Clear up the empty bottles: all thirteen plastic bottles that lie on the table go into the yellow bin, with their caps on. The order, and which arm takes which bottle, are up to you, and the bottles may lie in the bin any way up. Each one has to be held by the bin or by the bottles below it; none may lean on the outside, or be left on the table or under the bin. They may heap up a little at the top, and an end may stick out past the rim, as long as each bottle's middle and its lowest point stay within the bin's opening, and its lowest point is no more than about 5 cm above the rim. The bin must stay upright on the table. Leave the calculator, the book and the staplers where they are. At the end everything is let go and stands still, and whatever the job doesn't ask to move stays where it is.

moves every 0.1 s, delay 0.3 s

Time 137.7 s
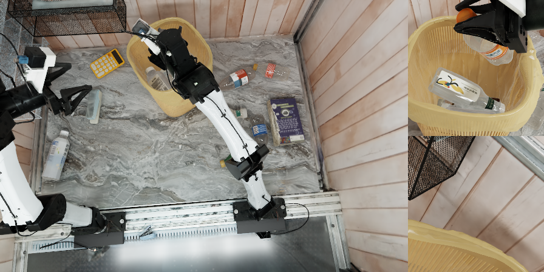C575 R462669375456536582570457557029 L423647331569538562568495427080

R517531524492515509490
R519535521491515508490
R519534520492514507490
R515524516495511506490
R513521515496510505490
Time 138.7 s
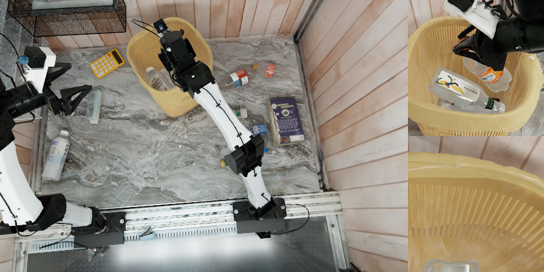C575 R470693384473552581588479543029 L423647331569538562568495427080

R508508512501505502490
R508507511501505502490
R507504511502504502490
R507505511502504501490
R507507511501504501490
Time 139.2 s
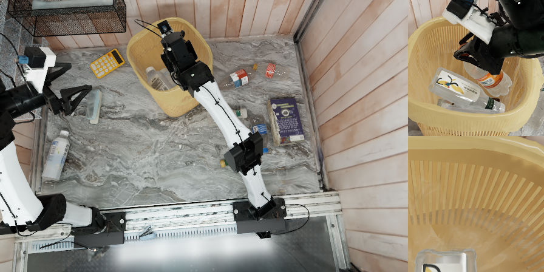C575 R472699385476556579590482540029 L423647331569538562568495427080

R507508511501504501490
R507506511502504501490
R506502510502503501490
R505499509503503501490
R505498509503503501490
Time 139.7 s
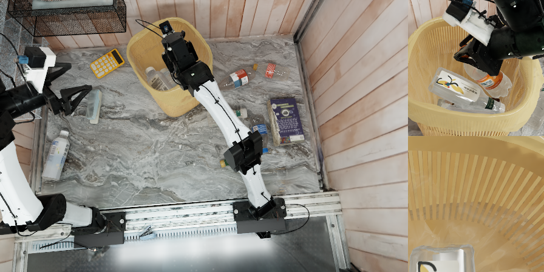C575 R473701386477557579590482539029 L423647331569538562568495427080

R505496509504503502490
R504496509504502502490
R502497507503502502490
R500495504503501501490
R498495502
